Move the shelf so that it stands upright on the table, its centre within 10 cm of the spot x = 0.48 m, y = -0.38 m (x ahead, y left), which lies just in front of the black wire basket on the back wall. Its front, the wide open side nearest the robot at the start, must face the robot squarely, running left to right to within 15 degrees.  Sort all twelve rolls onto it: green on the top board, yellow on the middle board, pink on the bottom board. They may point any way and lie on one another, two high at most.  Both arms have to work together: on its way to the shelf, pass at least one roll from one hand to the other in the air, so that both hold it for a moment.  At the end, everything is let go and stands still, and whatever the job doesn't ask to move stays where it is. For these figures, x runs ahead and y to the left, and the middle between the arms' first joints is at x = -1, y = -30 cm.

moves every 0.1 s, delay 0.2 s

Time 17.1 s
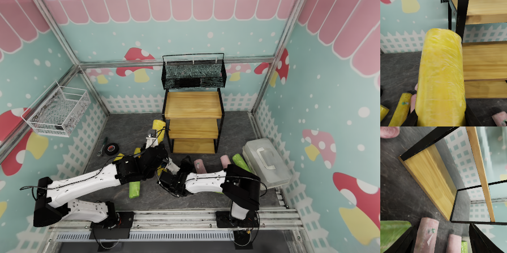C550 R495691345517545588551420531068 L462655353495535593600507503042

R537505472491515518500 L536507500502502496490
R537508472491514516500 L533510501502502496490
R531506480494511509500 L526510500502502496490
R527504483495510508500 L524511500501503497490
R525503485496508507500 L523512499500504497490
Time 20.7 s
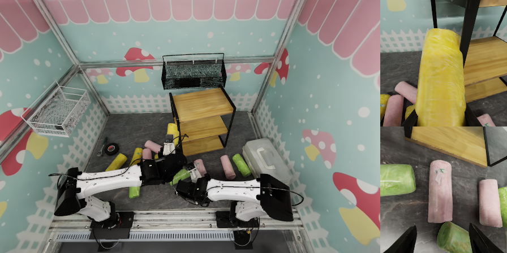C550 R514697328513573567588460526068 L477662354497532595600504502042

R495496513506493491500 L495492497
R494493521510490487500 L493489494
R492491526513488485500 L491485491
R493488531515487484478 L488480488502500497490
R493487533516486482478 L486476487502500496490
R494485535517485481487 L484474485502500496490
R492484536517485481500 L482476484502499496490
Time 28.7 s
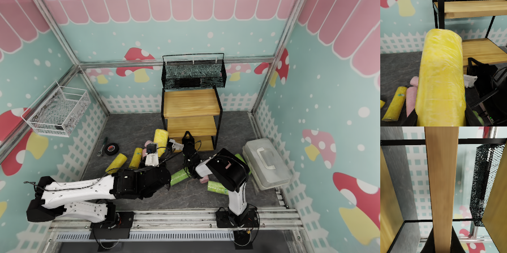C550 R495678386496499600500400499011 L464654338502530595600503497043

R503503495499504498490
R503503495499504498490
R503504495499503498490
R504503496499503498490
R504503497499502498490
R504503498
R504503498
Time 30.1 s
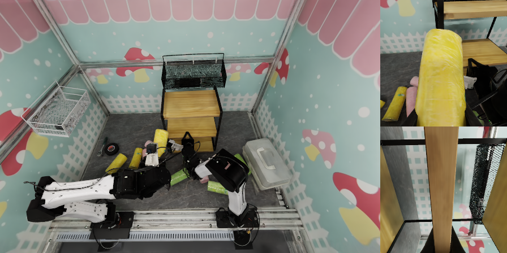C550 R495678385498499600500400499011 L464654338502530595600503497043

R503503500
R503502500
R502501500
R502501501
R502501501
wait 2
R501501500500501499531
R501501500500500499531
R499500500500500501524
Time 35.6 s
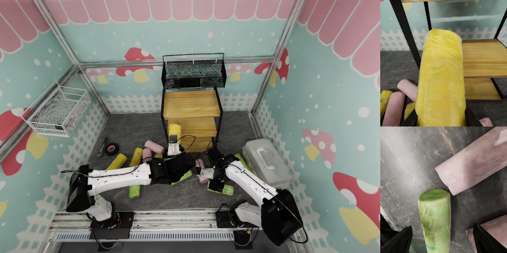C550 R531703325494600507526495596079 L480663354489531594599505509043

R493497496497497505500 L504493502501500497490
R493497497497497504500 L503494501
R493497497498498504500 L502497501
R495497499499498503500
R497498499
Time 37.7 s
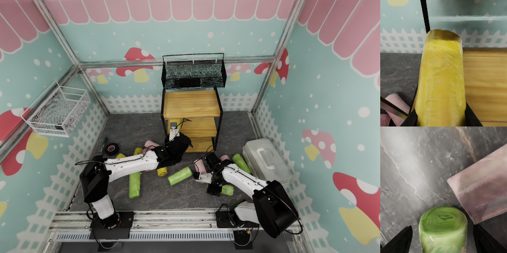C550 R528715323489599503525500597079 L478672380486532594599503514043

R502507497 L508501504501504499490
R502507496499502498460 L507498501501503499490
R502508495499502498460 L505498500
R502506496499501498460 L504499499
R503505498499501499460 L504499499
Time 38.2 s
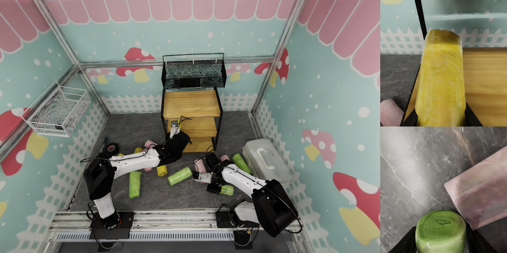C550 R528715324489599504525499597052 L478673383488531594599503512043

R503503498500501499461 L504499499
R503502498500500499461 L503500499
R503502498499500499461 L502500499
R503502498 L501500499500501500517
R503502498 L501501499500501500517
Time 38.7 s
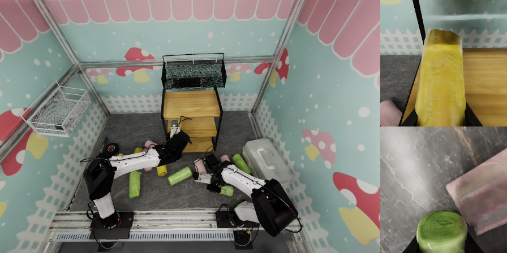C550 R528716324489599504526499597040 L479673383489531594599503511043

R502502498 L500501499500500500515
R502501499 L500502499
R502501499 L498503499
R502501499 L498503499
R502494499 L499500493
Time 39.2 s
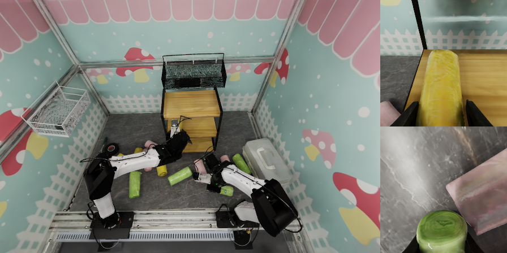C550 R528716324489599504526499597040 L479672384490530595599502510059

R502486499 L499498486
R503472499 L499493474
R503458499 L498487464
R501446503 L495480458
R500457504 L491480470501497499500
R501469501498505502490 L489485469498498500500
R501477499494510503490 L490490465495499502500
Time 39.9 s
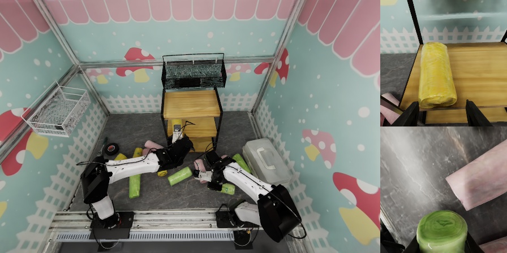C550 R528706324489599504526499597039 L483670373493532595600503506059

R499480500495510504490 L490493471496499502500
R493479504496511507490 L494489465495500501500
R491479504495512508490 L494485463495500500500
R490479505494513509490 L494482462495500500500
R488478506495513509490 L494481458495501500523
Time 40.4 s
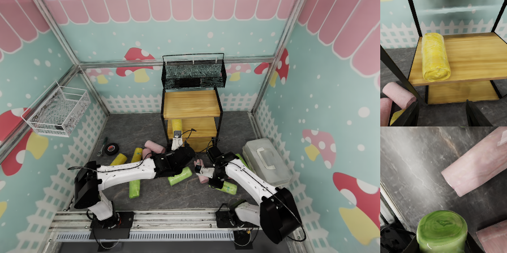C550 R529701323488599499538505592039 L484669360496538592600505502059

R487479506495513510490 L493482457494501501523
R487479506494514510490 L493484455493501502513
R489482506496511508490 L490487468495499502500
R487482506496511509490 L489489468495499502500
R486481507495512509490 L490492465494500503500
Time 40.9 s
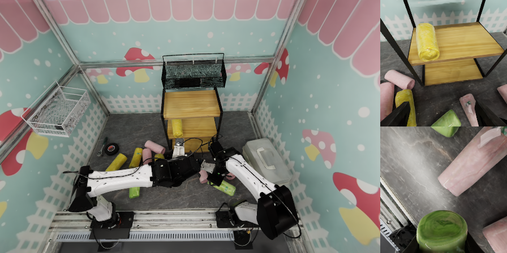C550 R528697325481598494552515584040 L488663343503545589600504495081

R485479509495514510490 L493491459494501503500
R486481509496510509490 L494494468495501503500
R485481508496511509490 L492499469495500505500
R484480509495513510490 L492503467495500506500
R483479511495515510490 L494502463495500506500
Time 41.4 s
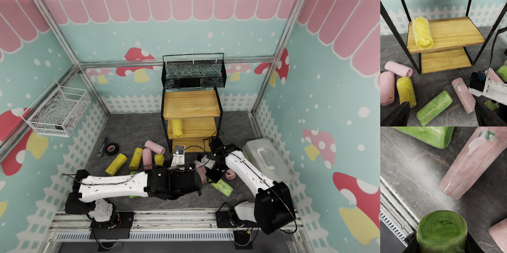C550 R525695327476597491561522576040 L489659330507550586600502491081

R480477514494518512490 L494500457495500505500
R477476515492520513490 L491500458496499505500
R480479513494516511490 L487501472498498505500
R478478514494517512490 L485502486499497506500
R476476516493519512490 L485502498500496505500
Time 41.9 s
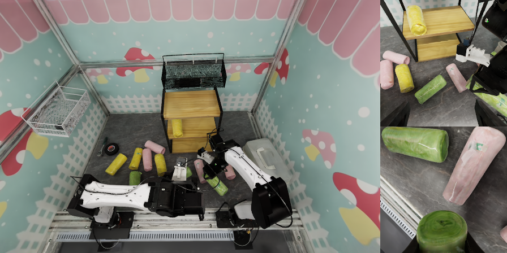C550 R521691331466593488574534558040 L492658313510555583599502486081

R472473521492522514490 L488501503501496505500
R469471524492524515490 L490501503501497504500
R468470524492524515490 L491500503501498505500
R467468525492524515490 L493500502501499504500
R467466526492524515490 L495499502
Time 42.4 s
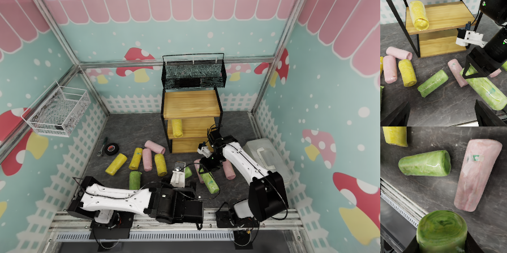C550 R515687335455588488582547533040 L489659312507556583599504489081

R466465526492524516490 L497499502
R466463525492523516490 L499499502
R466461525492523516490
R468460525493521515490
R471461523495519514490
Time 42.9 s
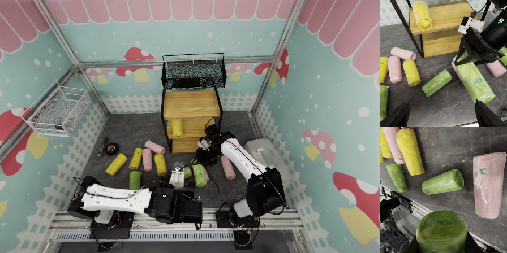C550 R507681343443582493582558500040 L488659312505556583599507489081

R475464520496515512490
R480470515499510510490
R482472514500508509490
R484473512501506509490
R484472513502505509490
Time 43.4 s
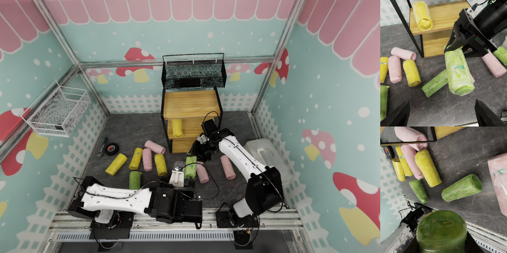C550 R501675347436577498576562479040 L488659312505556583599507489081

R485471513503504509490
R485472512503504509490
R485472512503503508490
R485472512503503508490
R486474511504502508490
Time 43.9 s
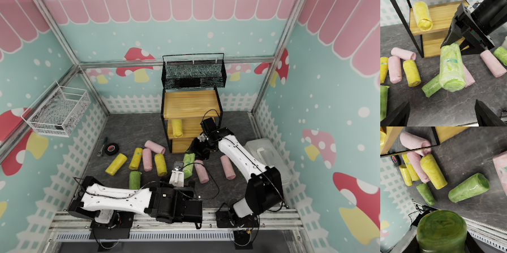C550 R500672349434576500572563471040 L488659312505556583599507489081

R488477508505500507490
R490479507505499507490
R490479507506498507490
R491479507506498506490
R491479507506498506490
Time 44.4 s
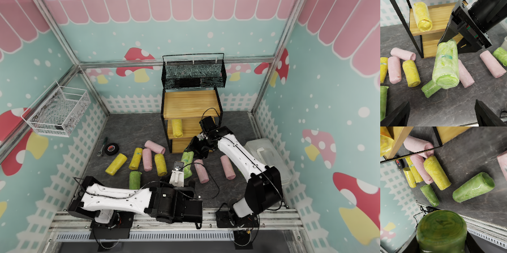C550 R498671350433575501570563467040 L488659312505555583599507489081

R492482506506498506490
R494489503504498504490
R497495501
R499497500
R500498500
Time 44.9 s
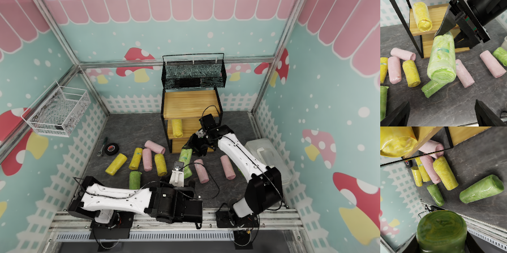C550 R496666352430571504567568471040 L488659312505555583599507489081

hold
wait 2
L501506514498501500500
L502512527496502500500
L502517536494503500500
L503514534492505498500
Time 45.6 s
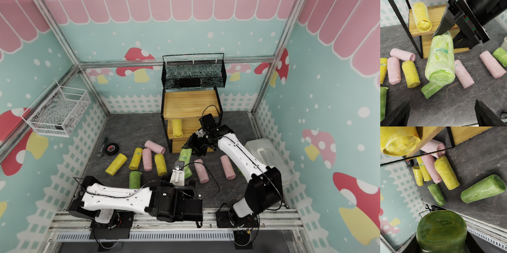C550 R496666352429571504567569471040 L489661316503555583599508490081

L508509529492507495500
L510506519494507495500
L511505512495507495500
L509502502496506496500
L506500497497505496500
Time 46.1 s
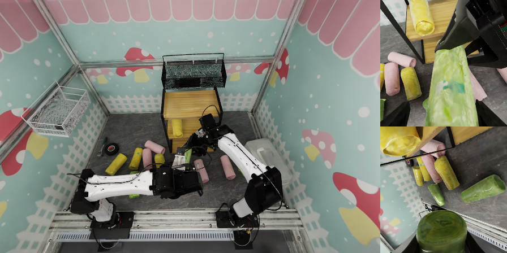C550 R496666352429571504567569471040 L488666330502559580599510490081

L503499495497504496500
L501499495497503496500
L500499495497502497460
L499498495497502496460
L499497496497502497460
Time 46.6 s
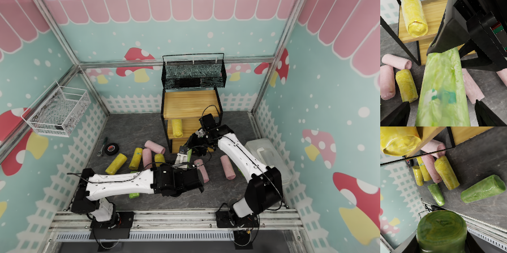C550 R496666352429571504567569472040 L490667331505560580599509486064

L499498496498501498460
L499498497499501499462
R501499502 L499498498499500499462
R501499502 L499498499500500499462
L499498499
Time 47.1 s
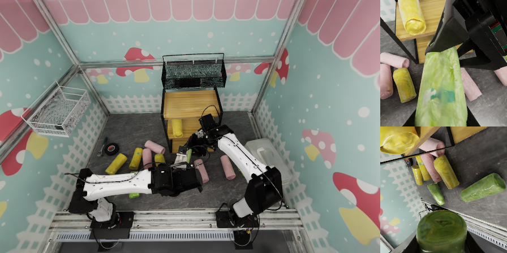C550 R496666351429571503567568470040 L490667330508562578599507485039

L499498499
L499498499
L499498500
L499498501
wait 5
R500500502501500500538
R500500501501500500538
R500501501501501500533
R501502498497502500500 L502502501
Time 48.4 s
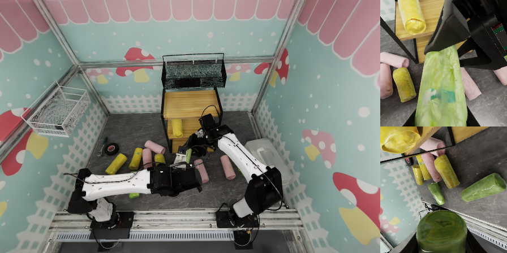C550 R495665352429570504567569475075 L489666330508562578599506485039

R501503497495503499500 L503505501
R501504496494502499500 L503506501
R501504496494502499500 L503505501
R506499496495502499500 L502504496
R510494496496502500500 L501502491
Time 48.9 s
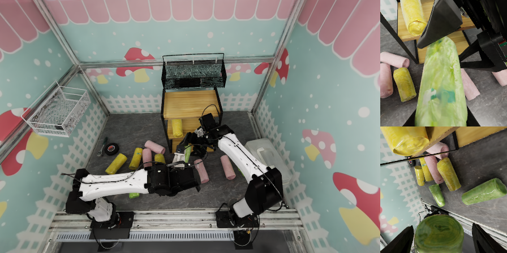C550 R495665352429570505567570475076 L489665330509562578599505485039

R520483496 L499498482
R526473495 L496493475
R527468492 L495490474
R526482486505495497500 L493490481503497499490
R524500480508493493500 L492493487505495499490
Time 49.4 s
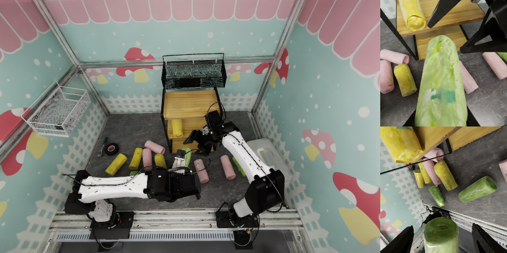C550 R504659354430571508566568469076 L489664322510562578598506483039

R524515479512493489500 L489491494509494498490
R526525483514494487500 L487487497511493498490
R525530488517495485500 L483479505513492498490
R523530493520495484500 L479472513515491498490
R520530497522495483500 L477465522515490498490
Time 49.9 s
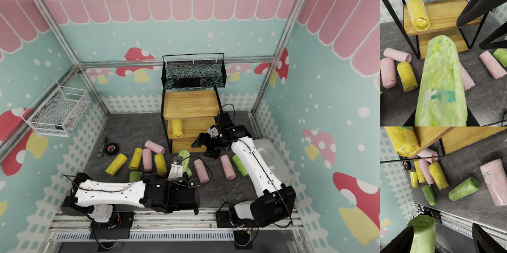C550 R513661346437576515574564482076 L487661318508556583599503488039

R517529499523495483500 L478458527514491498490
R511522502518496487500 L481462524511493497490
R509522503518496488500 L481460527510493498490
R508524503519496487500 L482460528509494499490
R506523501517496488500 L486464525508496500490
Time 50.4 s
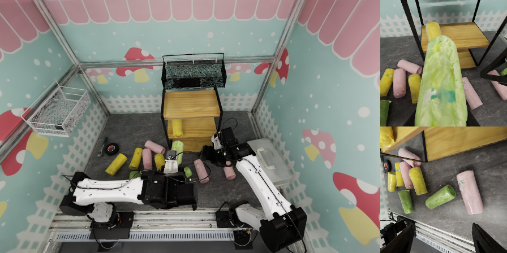C550 R520670342450581530585553497076 L482652326501544590600502498039

R505523501518497488500 L487463527508496501490
R505523503520498487500 L489461529508497501490
R504521502517498488500 L492464526507497499490
R504522501518499488500 L493462528506497499490
R504523502520499487500 L496461528506497500490
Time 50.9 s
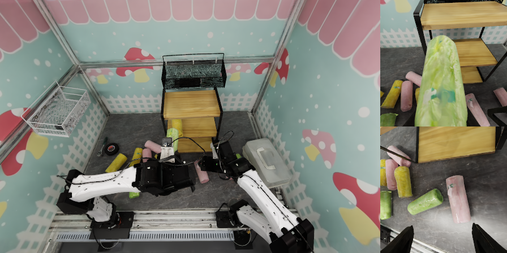C550 R521681338460581543591540511076 L478642337495538592600503504039

R503521502517499489500 L497466524505498499490
R504521501518500488500 L501470526505498501490
R503519502520501488500 L506477526504499503490
R502517501517501490500 L507481522503499502490
R504516501516503491500 L508481520
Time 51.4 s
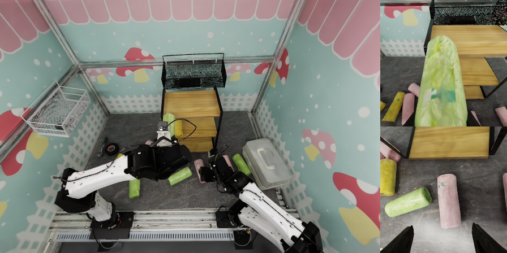C550 R521689334467577555594525521076 L477631345492534594600501508039

R504512503516504492500 L508484517
R503514500515503493500 L509484517501500501490
R504511502512504494500 L507490513
R505507504511506496500 L507494510
R504505503510505497500 L506497508
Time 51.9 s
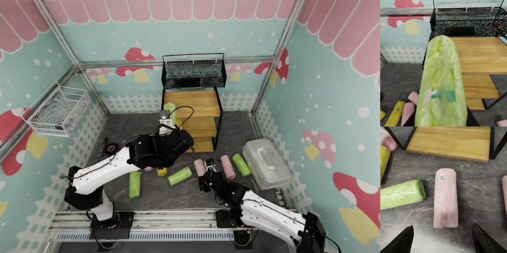C550 R521697330474570566595508529076 L479623353490530595599501510039

R503506501509504497500 L506497508
R504507500508504497500 L506498508
R504507500508504497500 L506499507
R504508500508504497500 L506499507
R504508500507504497500 L505499507
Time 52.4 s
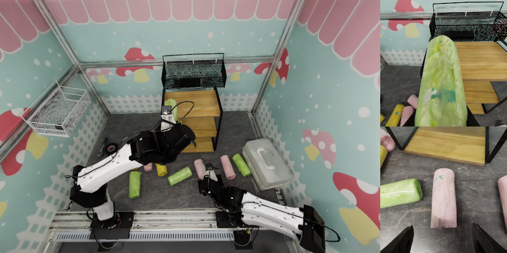C550 R520699329476565572596502529076 L480621355489529595599502511039

R504505502505504498500 L505501505
R505503503504504499500 L504502504
R504502504503503499500 L505503503
R504503503503503499500 L505503503
R504503502502502499500 L505503503
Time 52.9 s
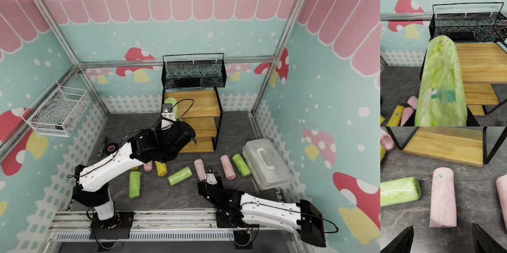C550 R520700328478562575596499528076 L480620356489530595599502511039

R504503502502502499500 L504502502
R503503501 L502501501
hold
hold
hold
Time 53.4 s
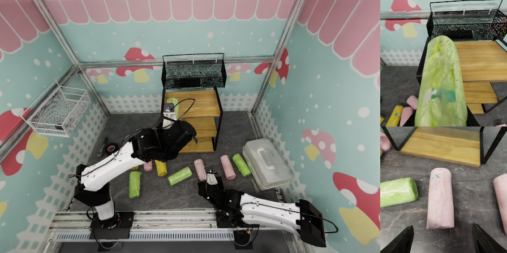C550 R521701329480561577596498527076 L481621356491531595600503509039

hold
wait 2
R497512505 L498503515
R495523510 L497507529
R492531513 L496511541
R489518510500497502500 L499504528
